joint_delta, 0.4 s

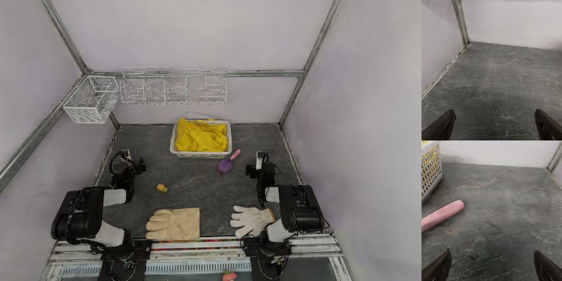R joints -3 89 22 41 -1 -3, 384 -319 62, 90 -3 -44, -1 -100 5, 92. L joints 3 88 23 47 -11 -2, 395 353 97, 92 23 -32, 24 -97 -2, 92. Camera -111 -43 879, 63 -3 -77, -3 -100 1

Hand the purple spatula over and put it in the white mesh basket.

R505505556355500546450 L493438518397605522467
